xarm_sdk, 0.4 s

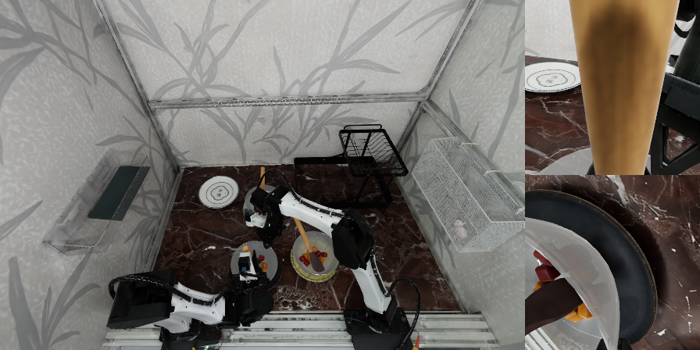R 241 43 91, -25 23 -94, 72 -60 -35, 6. L 183 97 148, 100 -1 -5, -1 -99 12, 17. Camera -132 36 904, 67 1 -75, -3 -100 -4
right.set_servo_cartesian([240.9, 42.5, 90.8, -159.8, -0.9, 49.9])
right.set_gripper_position(58)
left.set_servo_cartesian([183.4, 96.9, 148.0, 112.5, -82.6, 66.8])
left.set_gripper_position(149)

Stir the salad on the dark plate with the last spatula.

right.set_servo_cartesian([240.9, 42.2, 90.7, -159.8, -0.8, 49.8])
right.set_gripper_position(15)
left.set_servo_cartesian([186.2, 90.4, 150.3, 113.2, -81.6, 65.2])
left.set_gripper_position(0)
